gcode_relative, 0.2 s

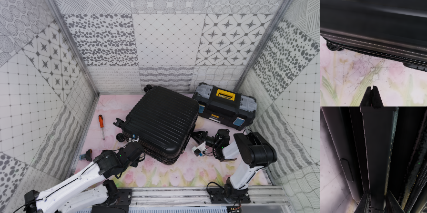R 321 -153 76, 54 80 -25, 13 21 97, 22. L 176 193 162, 56 -7 -82, -27 -96 -10, 0. Camera -104 58 895, 62 -1 -78, -1 -100 0

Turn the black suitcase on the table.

T1 G91 G1 X0.0 Y0.0 Z0.0 A0.0 B0.0 C0.0 S0.0
T2 G91 G1 X17.4 Y24.6 Z0.3 A-2.4 B-5.0 C1.3 S0.0
